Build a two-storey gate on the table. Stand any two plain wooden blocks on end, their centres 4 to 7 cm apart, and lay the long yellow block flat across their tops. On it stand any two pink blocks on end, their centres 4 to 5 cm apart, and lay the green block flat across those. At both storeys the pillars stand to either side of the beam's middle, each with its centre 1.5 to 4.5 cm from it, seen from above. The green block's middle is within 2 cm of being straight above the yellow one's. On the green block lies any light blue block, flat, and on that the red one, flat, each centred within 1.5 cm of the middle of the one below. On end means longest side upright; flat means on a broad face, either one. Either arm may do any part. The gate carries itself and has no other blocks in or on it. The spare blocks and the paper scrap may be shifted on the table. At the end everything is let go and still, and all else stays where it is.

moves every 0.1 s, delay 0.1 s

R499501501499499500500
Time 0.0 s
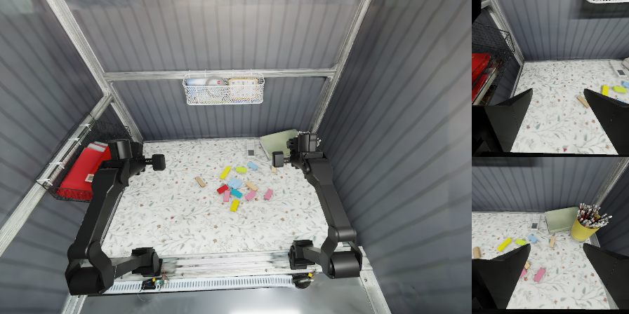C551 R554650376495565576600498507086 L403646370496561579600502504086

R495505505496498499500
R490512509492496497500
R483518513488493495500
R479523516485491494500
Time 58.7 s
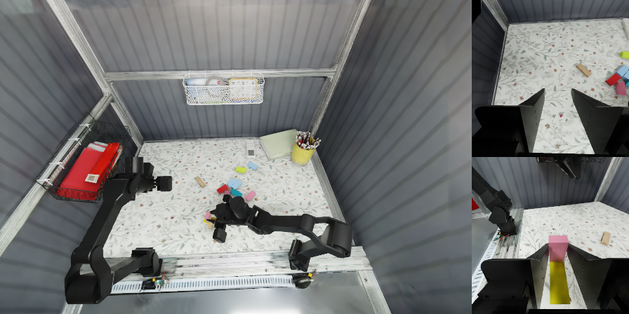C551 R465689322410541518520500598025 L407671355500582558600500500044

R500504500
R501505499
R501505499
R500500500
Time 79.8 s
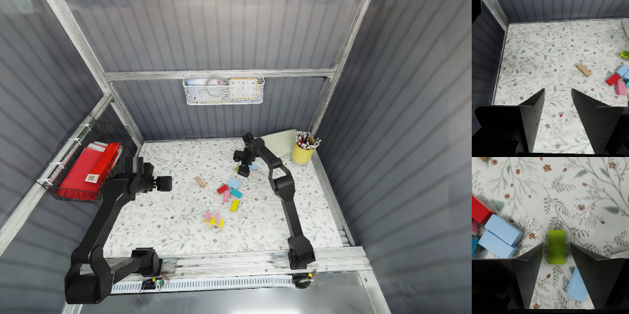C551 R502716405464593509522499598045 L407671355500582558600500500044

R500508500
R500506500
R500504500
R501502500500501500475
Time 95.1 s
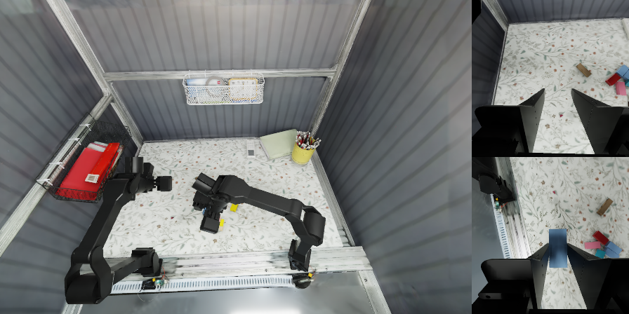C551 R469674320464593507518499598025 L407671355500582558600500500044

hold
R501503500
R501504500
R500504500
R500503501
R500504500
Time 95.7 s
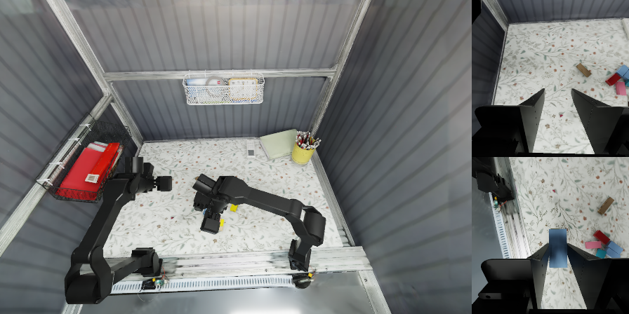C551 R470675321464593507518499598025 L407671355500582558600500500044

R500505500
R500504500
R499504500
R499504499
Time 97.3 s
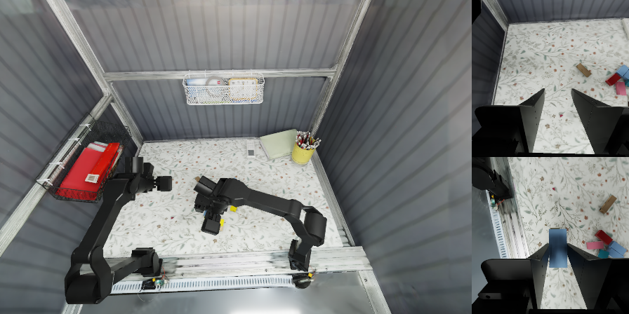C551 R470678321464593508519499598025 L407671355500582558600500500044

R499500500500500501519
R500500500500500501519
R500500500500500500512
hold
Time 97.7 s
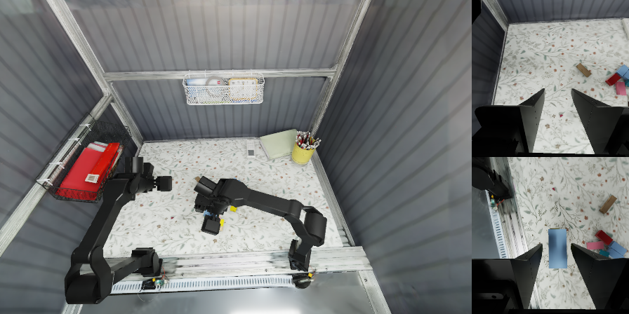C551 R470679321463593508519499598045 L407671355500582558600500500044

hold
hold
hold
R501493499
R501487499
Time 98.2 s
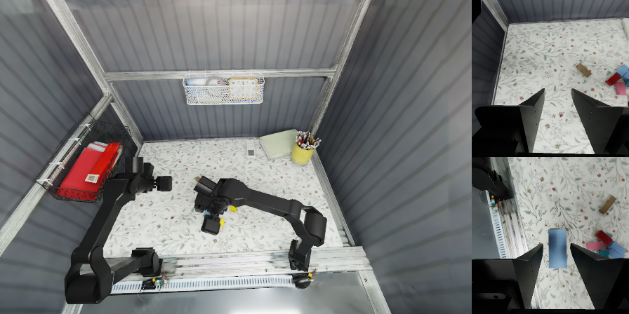C551 R470678321463593508519499598044 L407671355500582558600500500044

R509481503500502500500
R517480507500504500500
R513488506500503500500
R504495502
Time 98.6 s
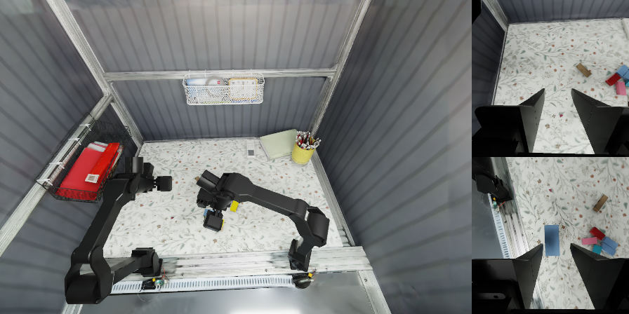C551 R473672323464593509522499598044 L407671355500582558600500500044

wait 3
R502500503500502500500
R510499514501506501500
R522499527501512502500
R535498540502519503500
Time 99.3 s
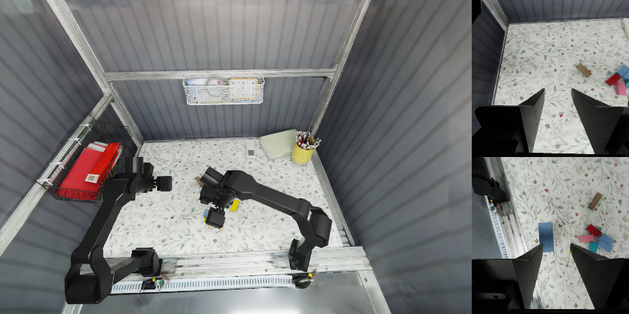C551 R478671328464592512530499595044 L407671355500582558600500500044

R547497546502524504500
R558498549503528504500
R567498547503531504500
R574499542504533504500
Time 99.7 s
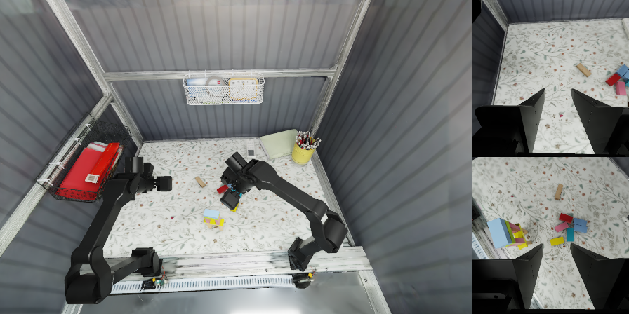C551 R496670345466590527559498581044 L407671355500582558600500500044

R579500535504533504500
R580501526505533504500
R578502518505532504500
R572504509505529503500
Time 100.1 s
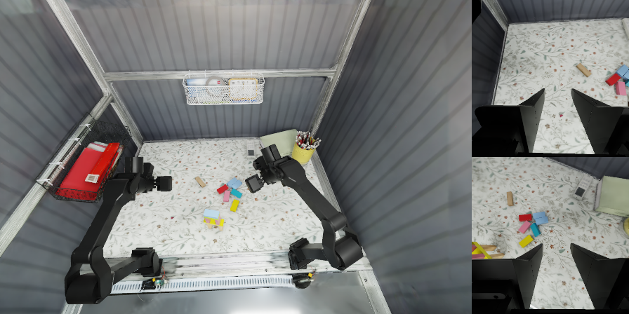C551 R530670360480585548591498541044 L407671355500582558600500500044

R563503503504526502500
R551503498504521502500
R539502497503516501500
R522502497502509500500
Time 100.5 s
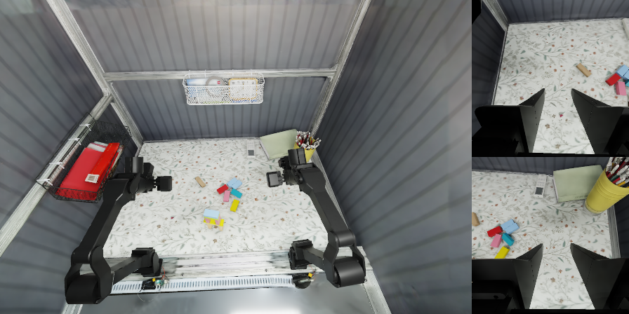C551 R550671361493583556599499513044 L407671355500582558600500500044

R508500499501504500500
R502500500
hold
hold
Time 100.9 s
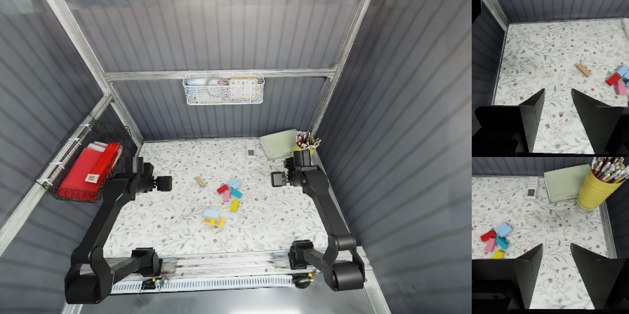C551 R554672361496582557600499508044 L407671355500582558600500500044

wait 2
L503501502499501500500
L510502508498505501500
L520507515496510502500
L531511521494515502500
L542516525492519503500
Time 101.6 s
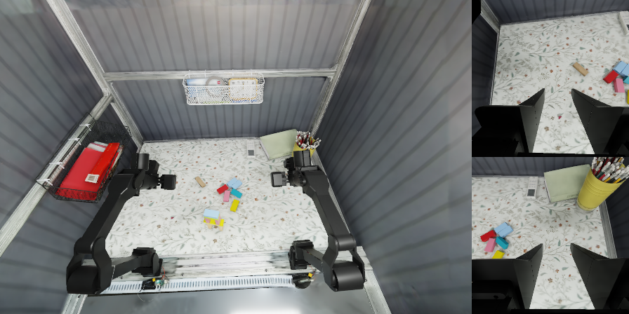C551 R554672361496582557600499508044 L413673359504584554600501491044

L551522526491522504500
L559528524491525505500
L565534520491526505500
L569538514491526505500
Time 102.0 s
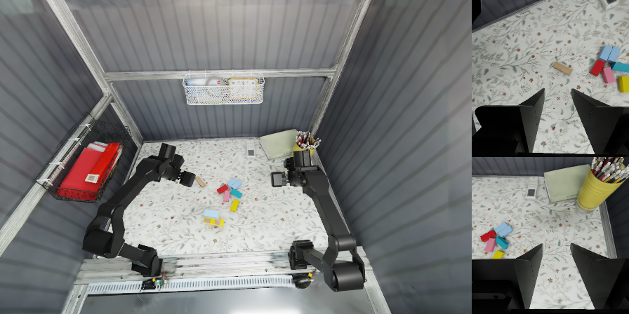C551 R554672360496582557600499508044 L437684371516591538590503456044

L568542507492525505500
L565543501492524504500
L558541496493521504500
L548535493495518504500
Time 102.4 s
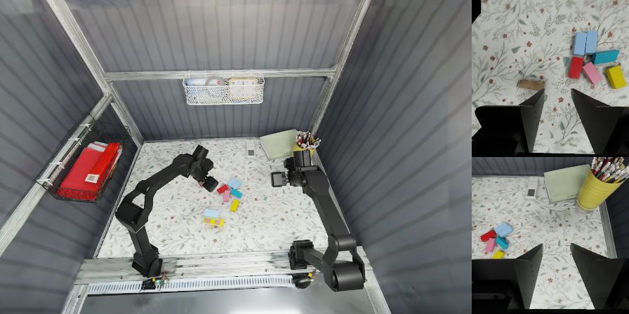C551 R554672360496582557600499508044 L463701372520596521570501428044

L535528492496513503500
L521518495498508502500
L508507498499503501500
hold
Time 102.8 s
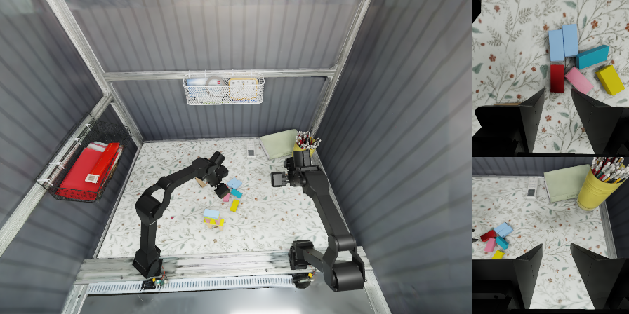C551 R554672360496582557600499508044 L473709370520597514560500420044

hold
hold
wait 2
L500507500500500500495
L500512500500500500495
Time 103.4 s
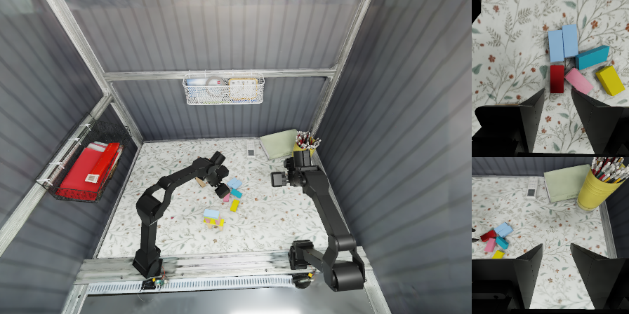C551 R554672360496582557600499508044 L473710370520597515560500420042

L500511499
L500510500
L500512500
L500509500
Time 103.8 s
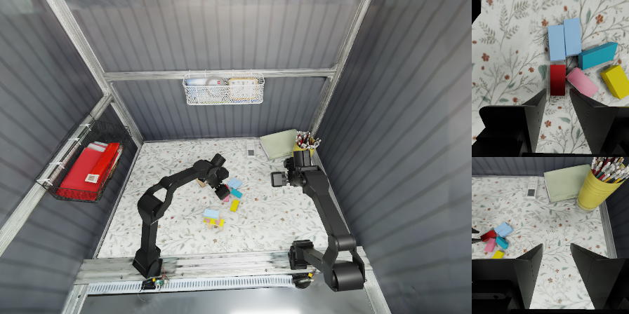C551 R554672360496582557600499508044 L473714370520597514560500420038

L500507500
L500507500
L499509500
L500508499
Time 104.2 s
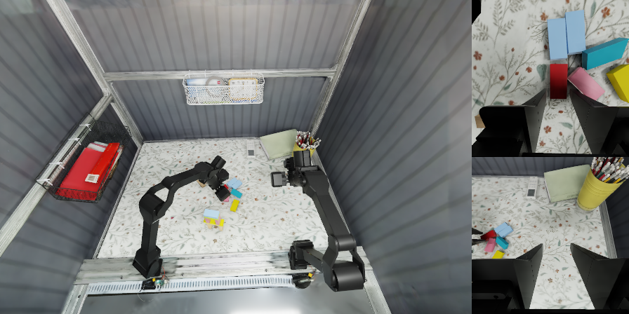C551 R554672361496582557600499508044 L473717370520597514560500420038

L500506500
L499503500
L500502500500500500482
L499501500500500500482
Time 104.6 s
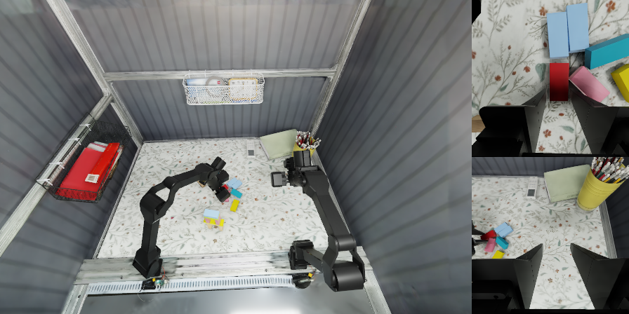C551 R554672361496582557600499508044 L473719370519597514560500420033

L500499500500500500493
L499500500500500500494
L500501500500500500494
L500500500500500500494
L499486499500500500504
L499470499
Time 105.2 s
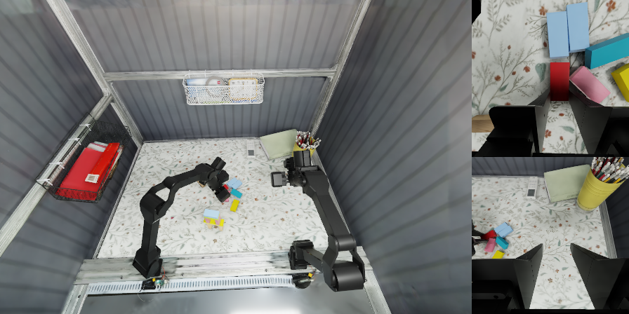C551 R554672361496582557600499508044 L473719370519597514560500420026

L499457492501506499500
L498455483502511499500
L496457475503515499500
L496458471503517499500
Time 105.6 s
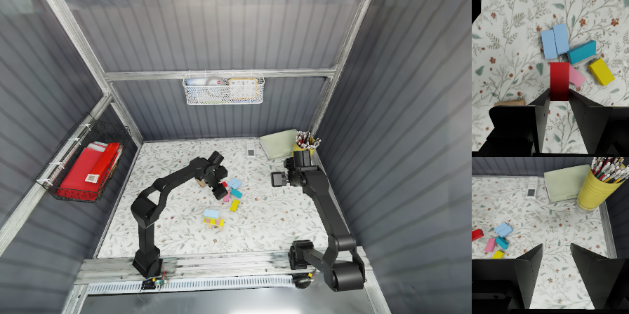C551 R554672361496582557600499508044 L472703366521597514552500415026

L495460470503518499500
L495460470503518500500
L495461470504518499500
L495461470504518499500
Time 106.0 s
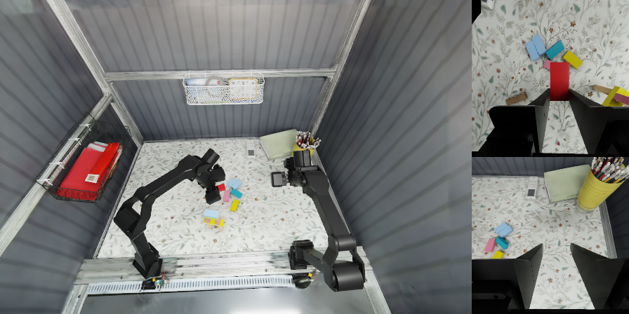C551 R554672361496582557600499508044 L470686354526596512530504405026

L495460471504518498500
L495461471504518498500
L496461471504518498500
L496461472504518499500
